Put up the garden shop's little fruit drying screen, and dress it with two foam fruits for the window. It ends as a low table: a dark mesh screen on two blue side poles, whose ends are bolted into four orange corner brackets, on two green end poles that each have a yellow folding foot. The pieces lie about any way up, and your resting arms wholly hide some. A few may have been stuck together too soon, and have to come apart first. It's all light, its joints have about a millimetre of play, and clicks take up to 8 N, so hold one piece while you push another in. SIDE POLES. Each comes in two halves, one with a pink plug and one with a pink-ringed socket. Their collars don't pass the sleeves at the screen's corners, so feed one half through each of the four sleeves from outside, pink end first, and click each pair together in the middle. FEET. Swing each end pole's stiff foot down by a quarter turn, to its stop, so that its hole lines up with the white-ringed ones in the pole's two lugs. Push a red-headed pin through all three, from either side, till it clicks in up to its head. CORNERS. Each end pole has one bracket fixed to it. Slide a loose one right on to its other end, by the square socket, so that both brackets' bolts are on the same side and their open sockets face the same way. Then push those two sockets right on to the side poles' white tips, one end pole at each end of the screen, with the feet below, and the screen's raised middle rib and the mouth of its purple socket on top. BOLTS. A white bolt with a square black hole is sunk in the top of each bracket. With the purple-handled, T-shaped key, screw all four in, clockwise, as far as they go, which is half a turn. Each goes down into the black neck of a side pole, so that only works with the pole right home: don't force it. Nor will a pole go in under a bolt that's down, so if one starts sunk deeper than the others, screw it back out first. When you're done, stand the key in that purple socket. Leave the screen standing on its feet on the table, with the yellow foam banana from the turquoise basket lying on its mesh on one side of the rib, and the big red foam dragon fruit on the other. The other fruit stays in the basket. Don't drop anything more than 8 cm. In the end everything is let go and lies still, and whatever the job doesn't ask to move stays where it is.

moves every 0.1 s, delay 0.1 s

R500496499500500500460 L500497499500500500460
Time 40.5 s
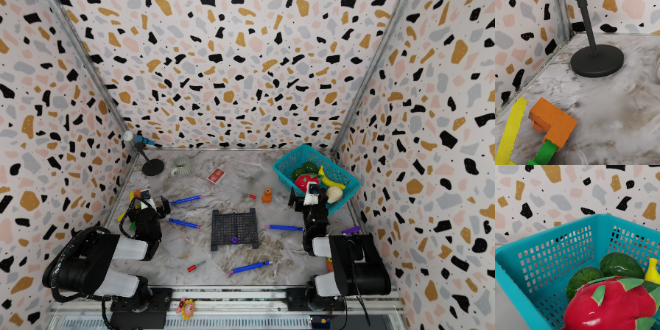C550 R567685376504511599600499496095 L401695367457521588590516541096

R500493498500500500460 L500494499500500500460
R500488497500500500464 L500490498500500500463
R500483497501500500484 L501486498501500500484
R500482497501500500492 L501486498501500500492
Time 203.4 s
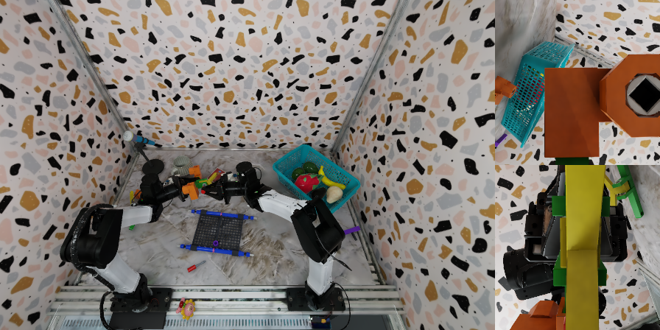C550 R463670364402520506516590459014 L455681383579515559485411543016

R504509519501507498490 L509494491503507499490
R505510521501507498490 L510494490503507499490
R505510521500508498490 L510493491503507499490
R506509521500508498490 L510493491503507499490
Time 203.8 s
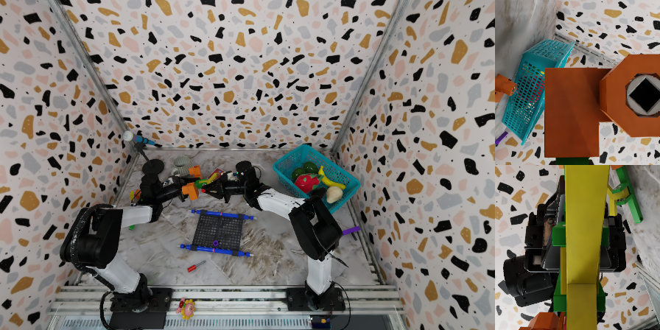C550 R463672366403521508516590459014 L456680383580515557486411543016

R506509521500508498490 L510493490503507499490
R508510522500509498490 L511492488503508498490
R509511523501511497490 L512491487503509498490
R509511523501511497490 L512491487503510498490
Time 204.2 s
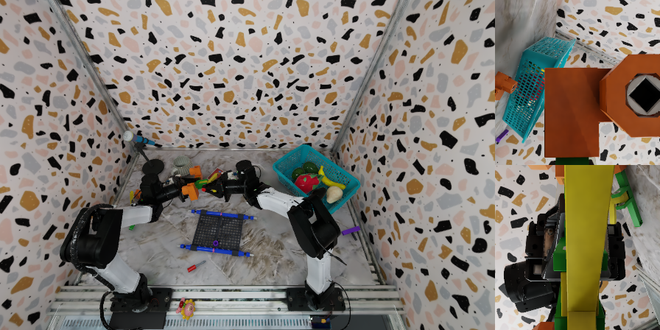C550 R463672367403521508516589458014 L456680382581515557486411543016

R509510523501511497490 L512491487503509498490
R507508518501509498490 L510493490503507498490
R505506515501507498490 L508494492503506499490
R504504512501506499490 L506495494502504499490
R504504511501505499490 L506495495502504499490
R503503509501504499490 L505496497502503499490
R502501507501503500490 L503497498502502500490
R501500504501502500490 L502497500502500500490
R500498502501501501490 L500498502
R500499502 L500498502502499500490
R500499503 L500498502
R500499503 L500498502
R500499503 L500498502
R500499503 L500498502
R500499503 L500498502
R500499502
hold
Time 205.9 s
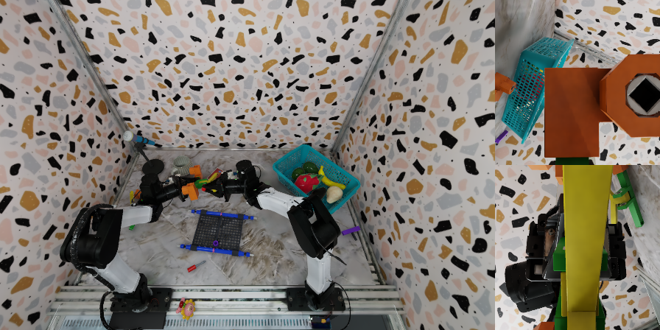C550 R463672367402520508515590459014 L456680383581514557486410541016

hold
L501502500
L501503500
R500502500 L501503500
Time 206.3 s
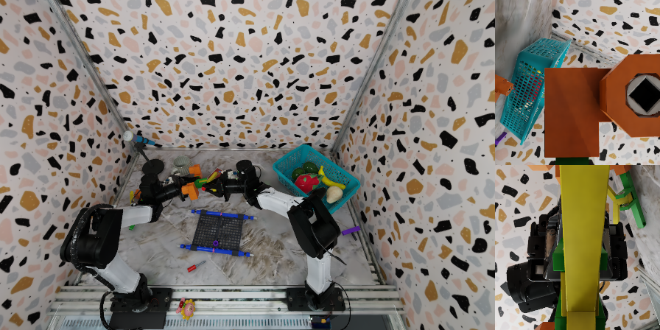C550 R463671368402520509515590460014 L456679383580513558486410540016

R500502500 L501503499
R500502500 L501503499
R500502500 L501503499
R500502499 L501503499
R500502499 L501503499
R500502499 L501503499
R500502499 L501503499
R500502499 L501503499
L501503499
L501503499
L501503499
L500503499
L500502499
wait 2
R500501500500499499516
R500501500500499499516
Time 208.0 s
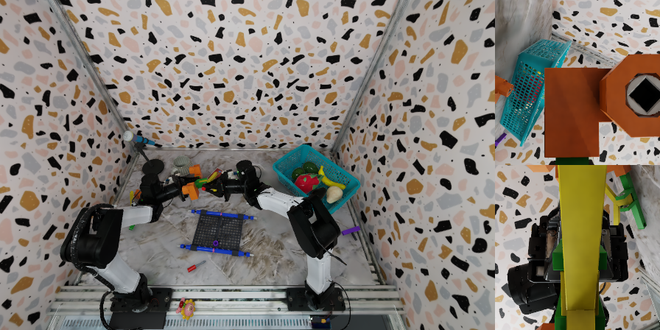C550 R463672368403520510514590459022 L457679383581514557486410541016

R500501500500499499513
R500499498 L495501503
R499497498 L493501505499497500490
R499496498 L494501505499497500490
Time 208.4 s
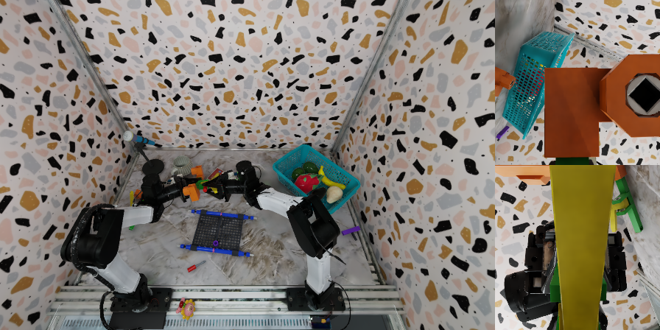C550 R463673368403521510515590458029 L458679382582513555487410541016

R506493497 L495501504
R513490496501499502500 L495501504
R522488495 L496500504
R529486493 L497500503
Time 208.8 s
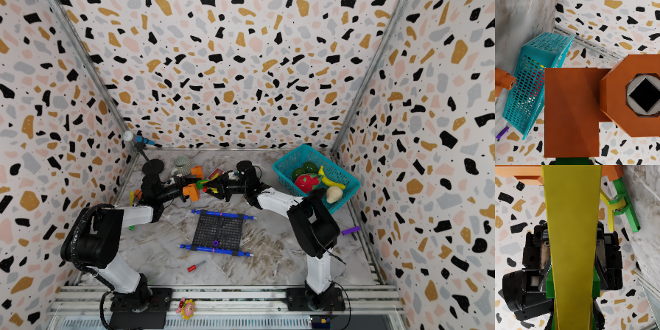C550 R465674369403522510516589458029 L458680382582514556487410542016

R537483492 L497498503
R542482491502499501500 L498497502
R553487500500505497500 L499497501
R563492508498511493500 L501497500
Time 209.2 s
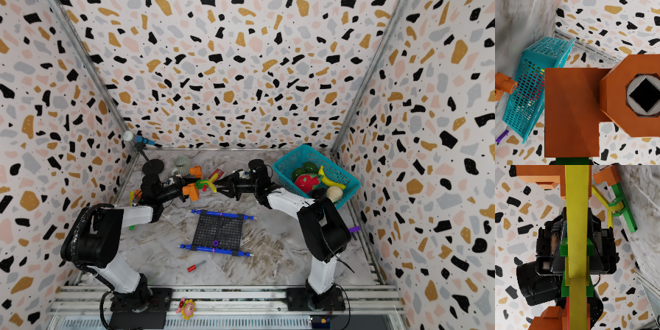C550 R480670371404523515514589457029 L457680383581515557486410542016

R552508510494516484500 L501497500
R538523507490518477500 L501497500
R509540495488515467500 L501497500
R491546486488513460500 L501497500
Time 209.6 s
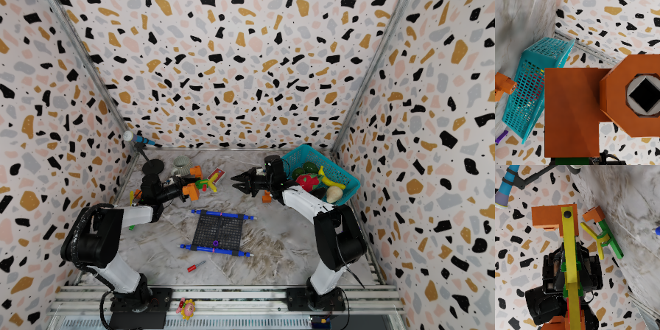C550 R491675375413541527523583448029 L457680383581515557486411543016

R482546474492508455500 L501497500
R484553467494506450500 L501497500
R496555461498504445500 L501497500
R504550457502502443500 L501497500
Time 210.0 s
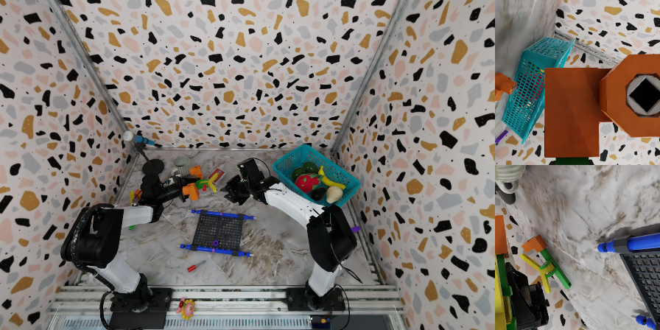C550 R479686364438574526554565447029 L457680383581515557486411543016

R511538453509497442500 L501497500
R515529452514493441500 L501498500
R513528452519486444500 L500498500
R510529453521481448500 L500498500
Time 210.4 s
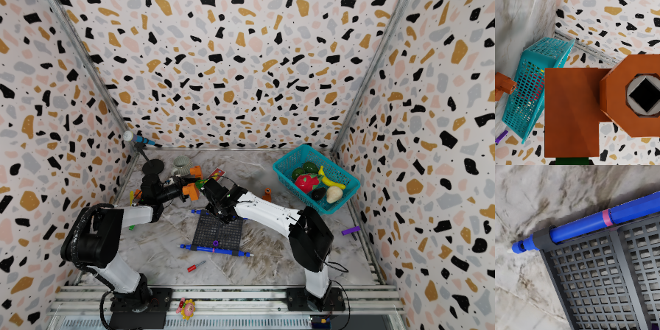C550 R473695346477592532586534463029 L457680383581515557486411543016

R510529461519481457500 L500498500
R509525471517483466500 L500498500
R511511489513491478500 L500498500
R514501502510497487500
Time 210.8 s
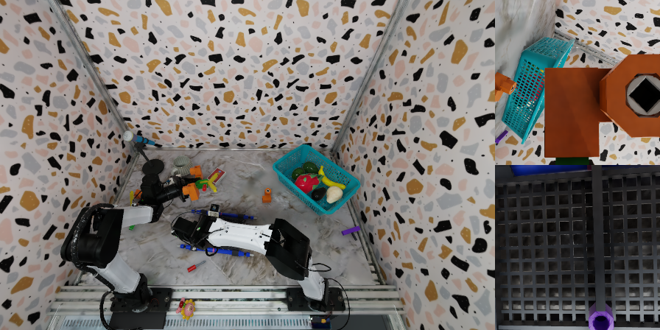C550 R471705331499590544599506489029 L457680383581514557486410542016

R515496508507501492500
R513497507505502494500
R512497505504502494500
R512498504503502495500
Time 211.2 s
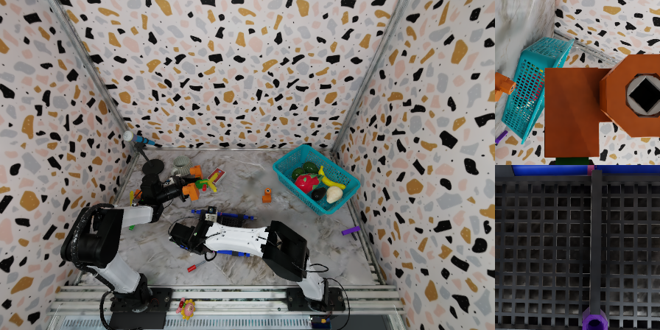C550 R472705332502588547599503490029 L457680383581514557486410542016

R510498503502502496500
R507499502502502497500
R505500501
R502500501
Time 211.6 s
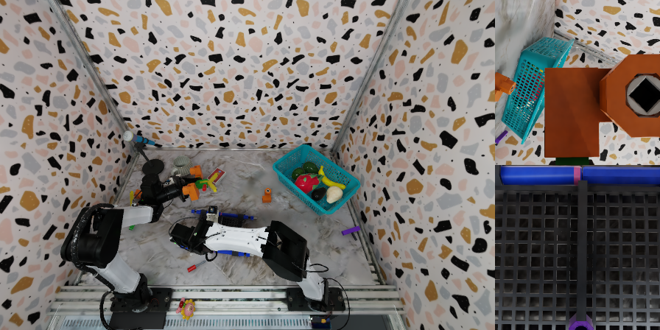C550 R474704333506587549599499490029 L457680383581514557486410542016

hold
hold
hold
hold
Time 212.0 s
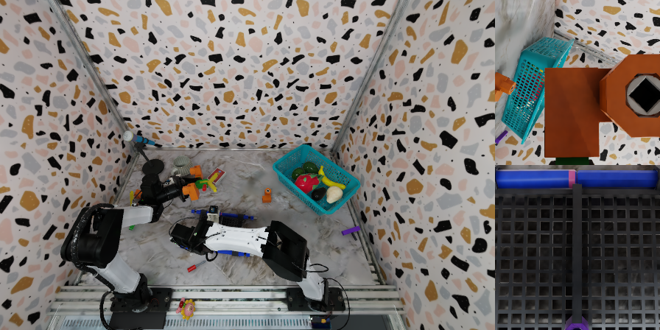C550 R475704333506587550599499489029 L457680383581514557486410542016

R499510503
R500519507
R500528510499500501500
R501532510
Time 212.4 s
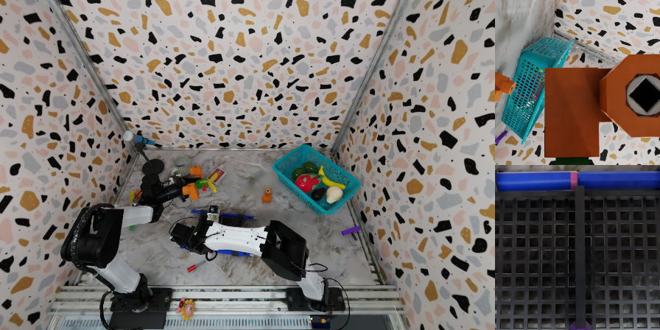C550 R475708336506587550599500487029 L457680383581514557486410542016

R500527507
R498522505
R498518504499497501500
R499517503
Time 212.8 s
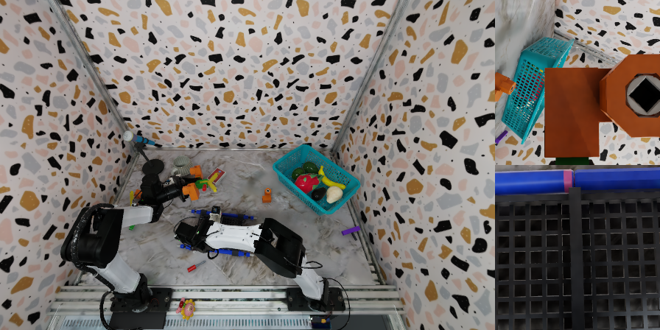C550 R475713338506586550599501486029 L457680383581514557486410542016

R500517503
R500515501498498500500
R500514501498498500500
R501515501498498500500
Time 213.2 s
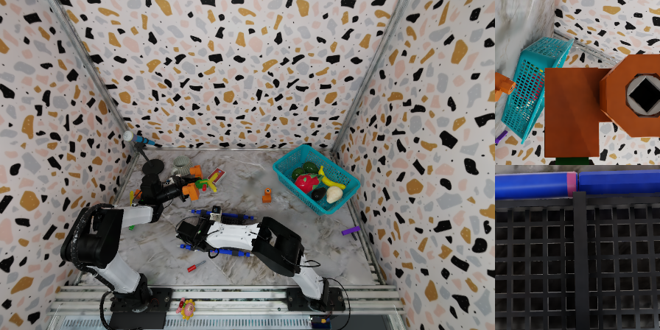C550 R474715340506586550599502486029 L457680383581514557486410542016

R502516501498498499500
R502514500497498499500
R501512498497497499500
R501509497498497499500
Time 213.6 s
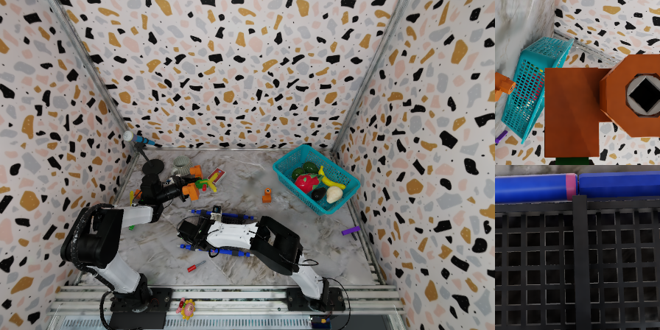C550 R475717341506586550599501486029 L457680383581514557486410542016

R500508496498497500500
R501508496497498500500
R501508495497498499500
R500506496498498500500
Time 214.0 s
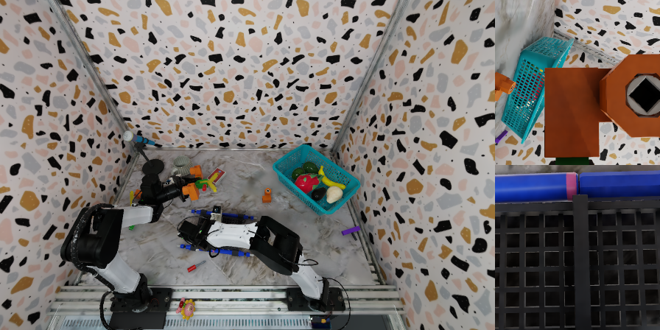C550 R475718341506586550599501487029 L457680383581514557486410542016

R500505497
R500504498
hold
hold
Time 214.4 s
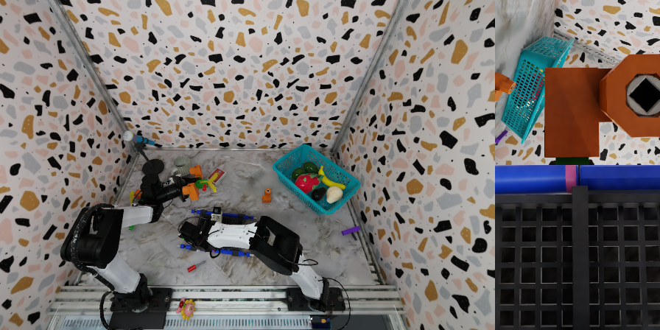C550 R475719340505587550599501488029 L457680383581514557486410542016

hold
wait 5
R500500499499500500471
R500500499499500500471
R500501498499500500488
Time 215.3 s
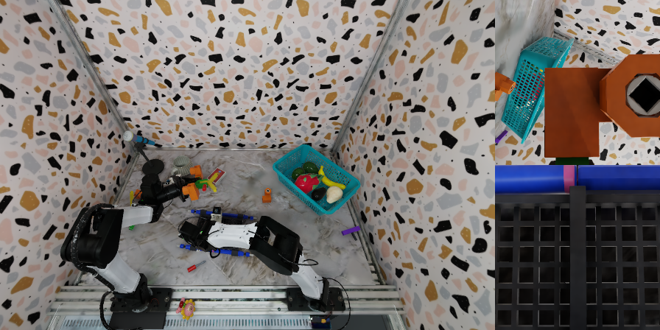C550 R475719340505587549599501488008 L457680383581514557486410542016

R500501499499500500493
R500501499499500500493
R500500499499500500493
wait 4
R499494499 L487501504503495508490
R499487500500500501493 L474502508506490516490
R499479501 L456504508509485527490
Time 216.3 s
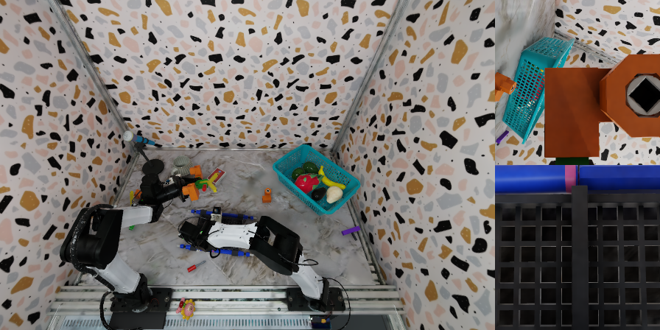C550 R475719340505587549599501488008 L453678383578517561491408538016

R499471501 L442509508510481536490
R502460504 L438520500508483545490
R506450507 L439530492504485551490
R517438514503500502493 L448540482499493557490
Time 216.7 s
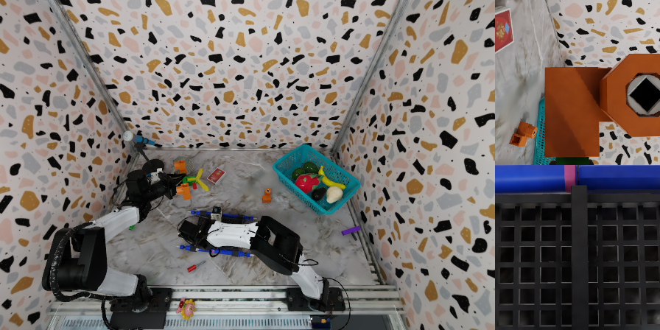C550 R476717339507589545599498489008 L438676384559530575516405526016

R525427522505499502493 L456546474495499562490
R526427525507499503493 L469550470492509564490
R526433523508498503493 L478551468490516565490
R515451515507498502493 L491549467488524563490
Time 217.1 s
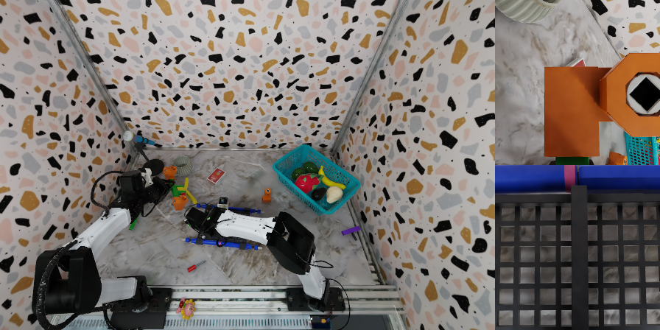C550 R485704344507590544599498488008 L428684377535558573565429525016

R507466509507498502493 L497546467487528562490
R502475507506498501493 L498538468487529558490
R500477507506499502493 L496534470487529554490
R500477507507500502493 L501530474487522543490
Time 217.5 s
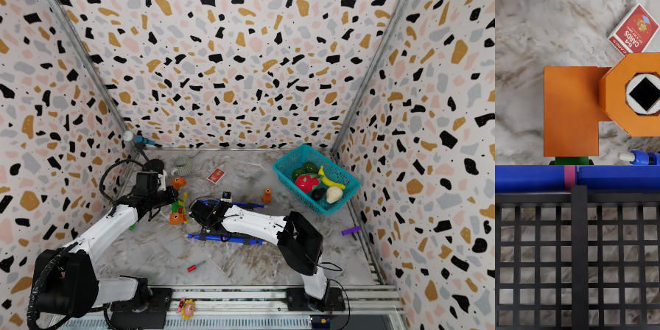C550 R486701344507590543600497491008 L434691369518578560597478501016

R500476508507500503493 L506527477488516533490
R499477508507501503493 L502522482490508523490
R499479508507501503493 L494518488492503516490
R499486507506501501493 L487516492493500512490
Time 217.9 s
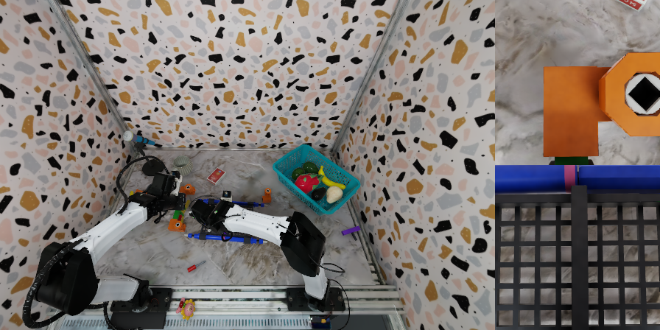C550 R486697345504589546600500491008 L438693366511583555599493490016

R499493505504501500493 L488515494494499510490
R499498503 L490515494494500509490
L490515494494500508490
L492513494494500506490
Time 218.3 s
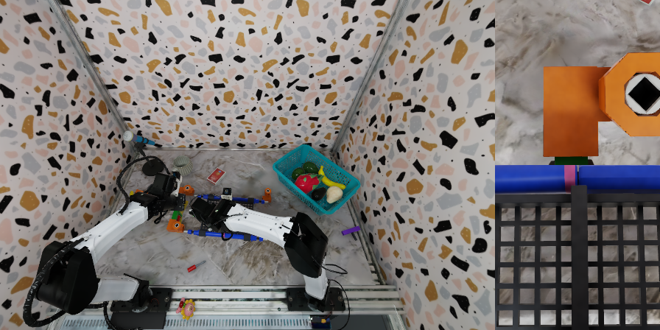C550 R486695346505587549599500490008 L436695365507585553600498491016

L495508495496500504490
L497503497
hold
R499502500
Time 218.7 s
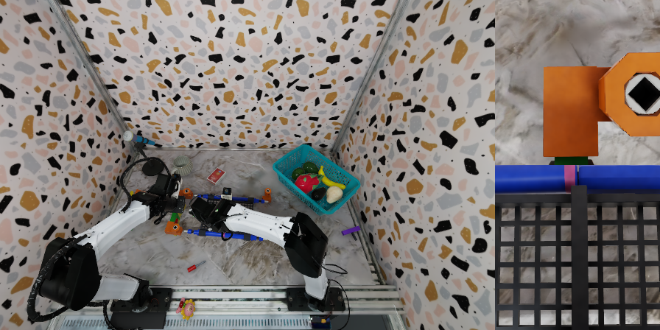C550 R486694347505587549599500490008 L434697364503587550600502491016

R500502500
R500502500
R500503500
R500503499
R500503500
R500503500
R500503500
R500502499
R500502499
R500502500
R500502500
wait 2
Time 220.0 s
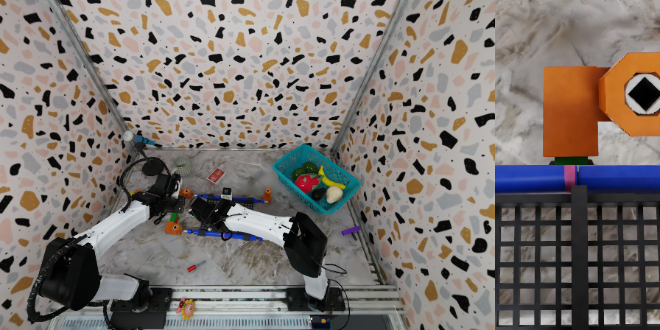C550 R486695347505587549599500490008 L434697364503587550600502491016

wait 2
L504500501
L507501502499501500490
L510501501
L511502500
L507502498
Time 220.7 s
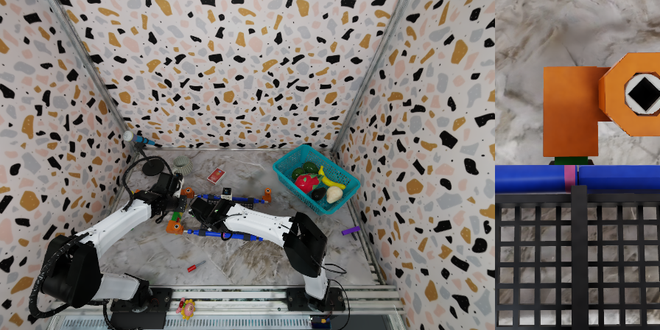C550 R486695347505587549599500490008 L438697365505587550599501488016

L506502498
L505502498
L504502499
L502502499
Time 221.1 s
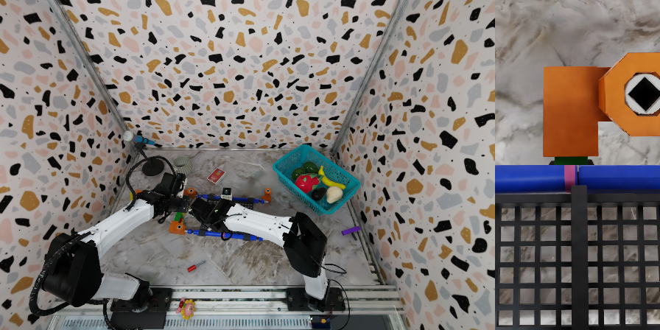C550 R486695347505587549599500490008 L440697364506587549599500488016

L501501499
hold
hold
L499502499
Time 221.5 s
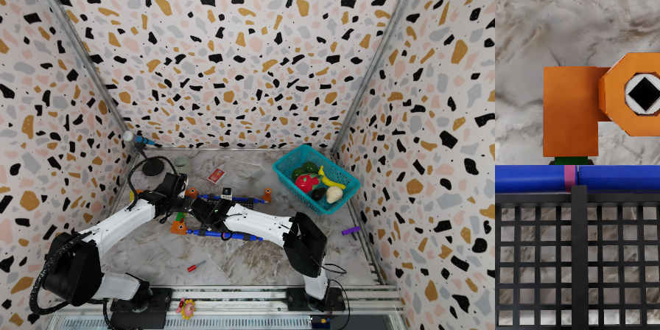C550 R486695347505587549599500490008 L441697364506587550599500488016

L498502499
L498502499
hold
hold
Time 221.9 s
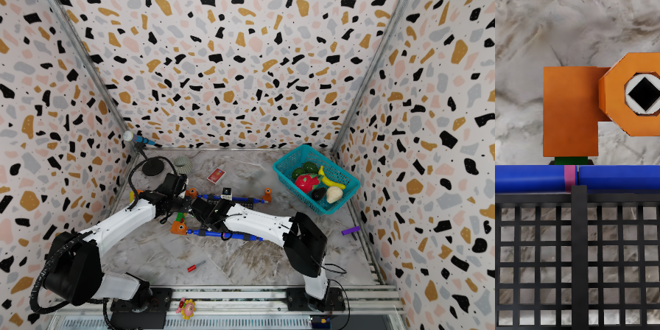C550 R486695347505587549599500490008 L440697364504587549599501489016

hold
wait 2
L502500499
L502500499499500499490
L504500499
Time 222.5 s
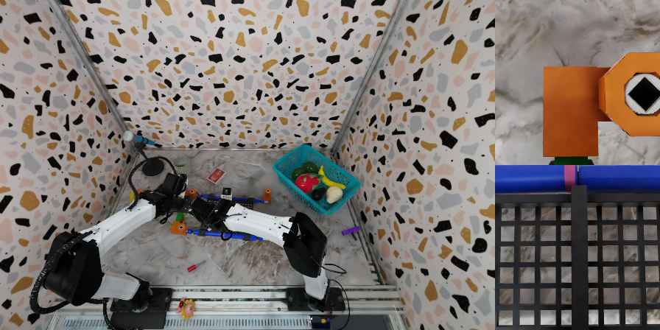C550 R486695347505587549599500490008 L440697364504587549599502490016

L504499499
L507499499
L508499499
L508500499
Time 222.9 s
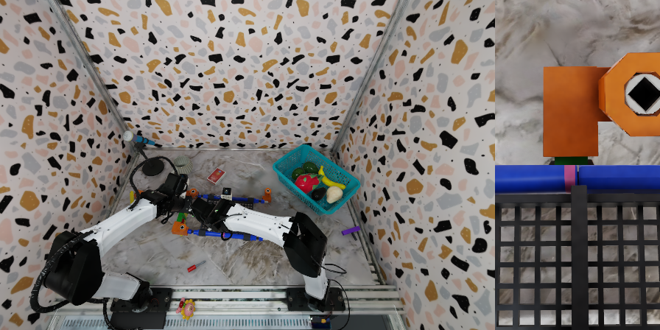C550 R486695347505587549599500490008 L442697364504587549599501489016

L507500499
L505500500
L502499500
hold
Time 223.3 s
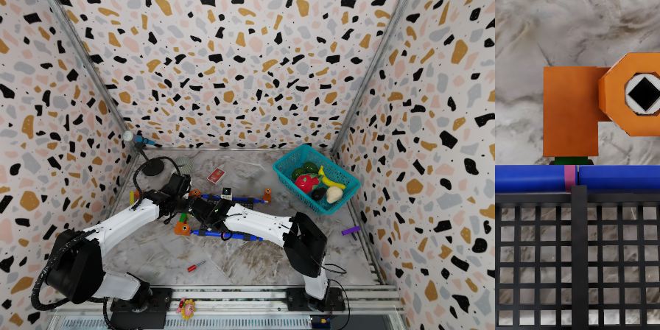C550 R486695347505587549599500490008 L444697363505587548599501489016

hold
hold
L505499500
L510498499501500500490
R497500499499499502493 L515499498501501498490
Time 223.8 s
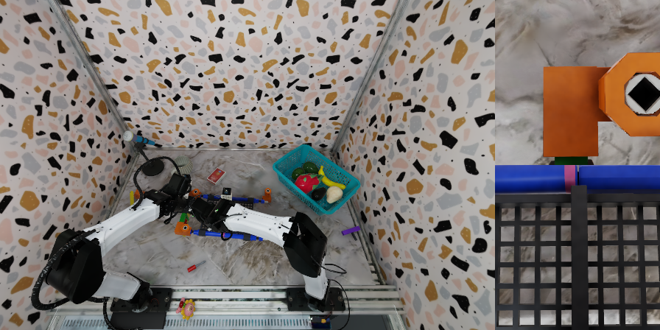C550 R486695347505587549599500490008 L446697363504587549599501489016

R495499498 L516499498501501497490
R492499497499498504493 L517498498501501496490
R490498497499498504493 L521498498501502494490
R488497498499498505493 L524497498501503493490
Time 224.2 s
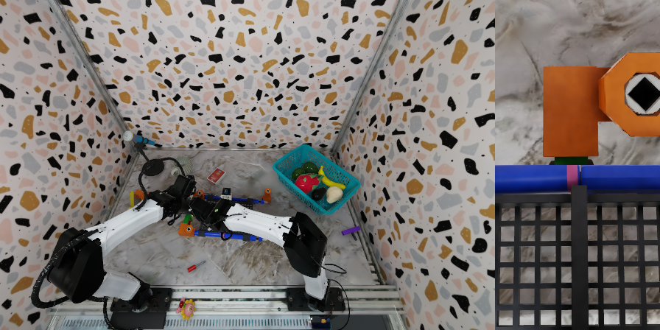C550 R486695346504588548600501490008 L449697362506587548599500488016

R486496498500498506493 L526496498501503492490
R486496499500498506493 L523495500501504493490
R485496499501497506493 L521495501501504493490
R483495500501497507493 L519494501501505493490
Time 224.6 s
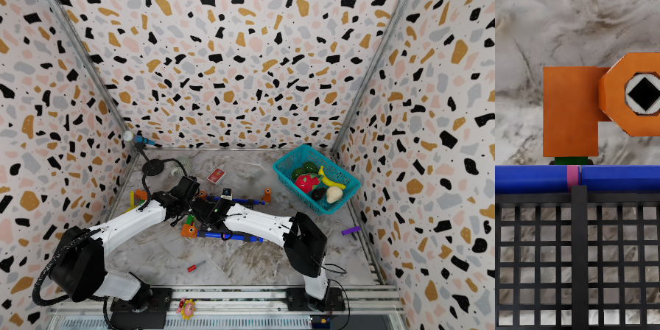C550 R486695345505588547599500490008 L451698361505587548599500490016

R483495500501497507493 L518493501501504493490
R483495500501497507493 L518493501501504493490
R483495500501497507493 L518493501501504492490
R483495500501497507493 L518494501501504493490
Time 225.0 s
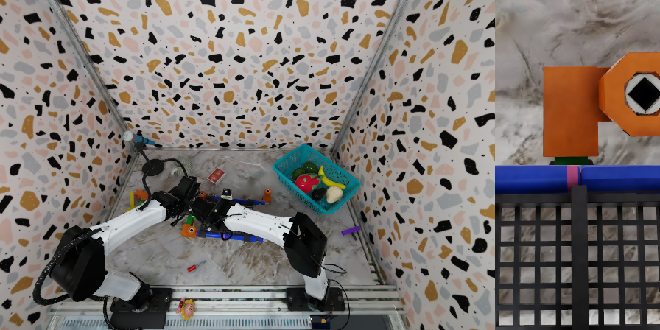C550 R486695345505588547599500490008 L451698361505588548599500490016

R483496500501497507493 L518494501501504493490
R483496500501497507493 L518494501501504493514
R483495501501497507493 L518494502502504493509
R483495501501497507493 L517494502502504493506
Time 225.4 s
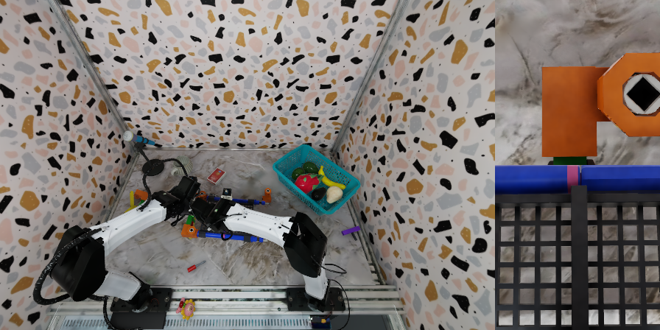C550 R486695345505588547599500490008 L452698361506588548599499489026

R484495500501497507493 L514495502501504494500
R484495501501497507493 L514495502501504494500
R484496501501497507493 L514495502502504494500
R485496498500497506493 L513491496500504494500
R486497495498497506493 L513487489498504494500
R486497495498497506493 L511480486498504494500
R487496496499497505493 L511473484499504493500
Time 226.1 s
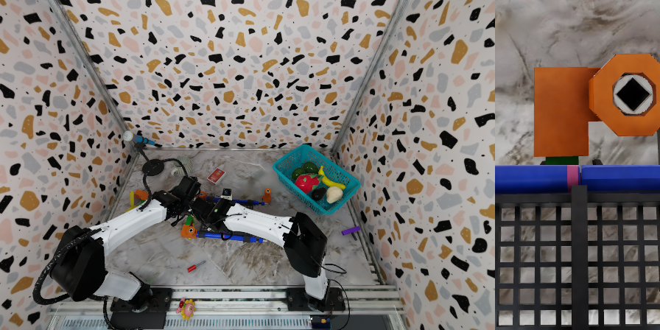C550 R486695344504589545600500490008 L451697359504589546600500490025

R487496498500497505493 L506469488499501492500
R488496500501498505493 L500469494498497491500
R489494497503498505493 L484473503494489490533
R492491495504499505493 L464479509490480492533
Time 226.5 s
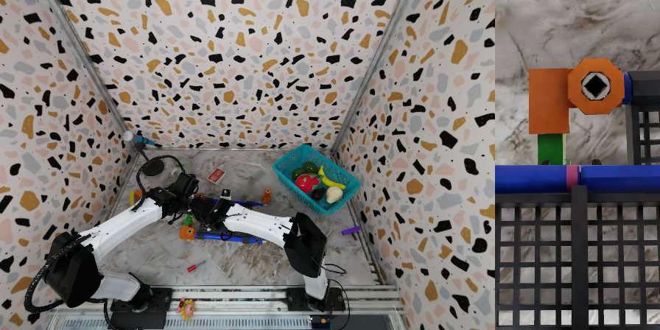C550 R482695342499590544600504495008 L454684362515586548599487493048

R502486490508503504493 L432495508481469496519
R513481487511506504493 L418508504475463497500
R522479486513510507493 L415518498471460496500
R526477490515513509493 L417521492469459494500
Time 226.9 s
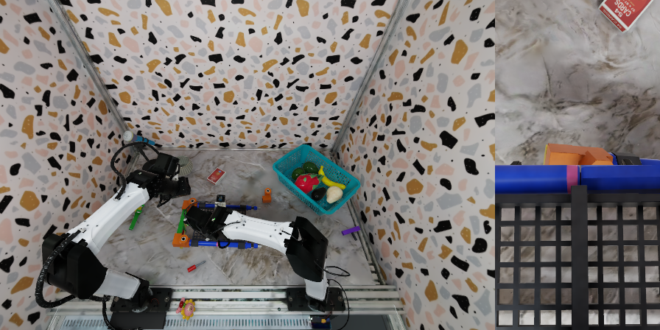C550 R481694334493588546600509497008 L433679371508591542592477531057

R528487504513519512493 L420524486469458491500
R529499516510522513493 L422526482468457489500
R528514525505523512493 L428535477467457486500
R529522530502524512493 L434541475467456483500
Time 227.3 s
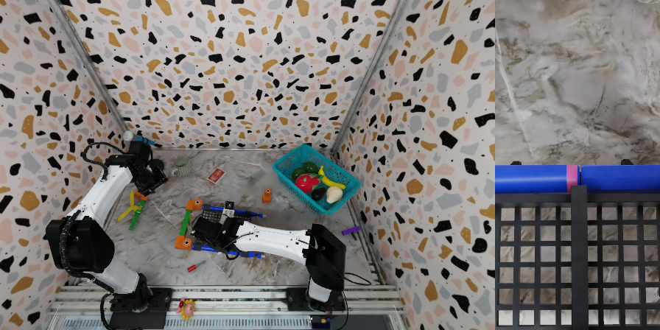C550 R487697334491586550597519485008 L408683375507596527565475572057

R524522529501521511493 L444550472467457481500
R518521524501518511493 L452554472468458480500
R510518516502513509493 L464550471471464482500
R506518512503509506493 L472543471474468483500
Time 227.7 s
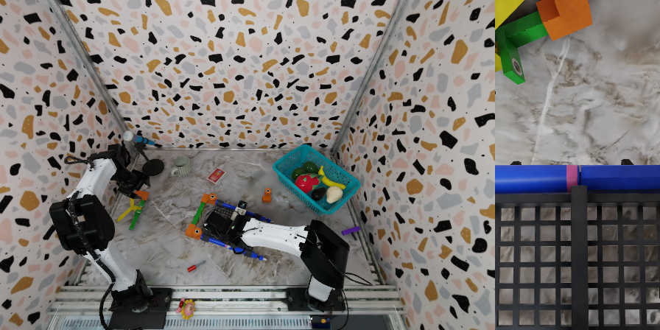C550 R491704339491587549593525473008 L394695375517598513531482593057

R506513509503507504493 L485528471480479488500
R508509509503507502493 L493516472484487492500
R510506509503507500493 L499510471486494495500
R511505509503507499493 L500509471486496496500
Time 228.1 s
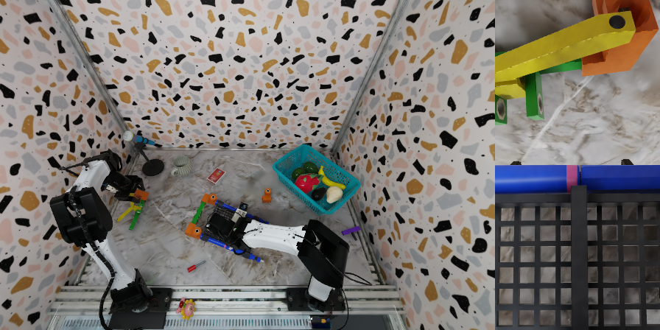C550 R490706339488586549591529472008 L390700375523597512514485598057

R512505508502507499493 L499510470486497497500
R512505508502507498493 L499510470486497497500
R512504507502506498493 L500510472487498498500
R510503506502504498493 L500510475488499498500
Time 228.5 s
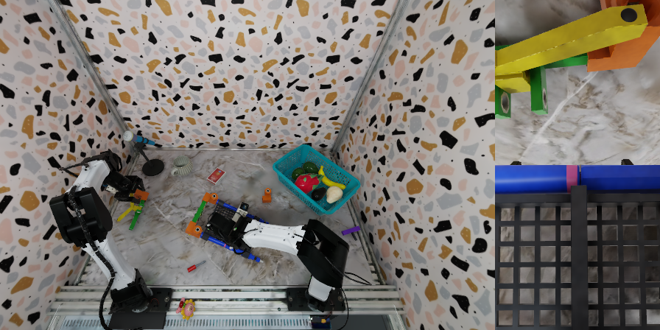C550 R491707340489586549590530469008 L390700373524597509513488598057

R507501504502503498493 L500509479490499499500
R503499503 L501507485493500499500
R501497502 L500504492496500500500
R500498501 L500501497
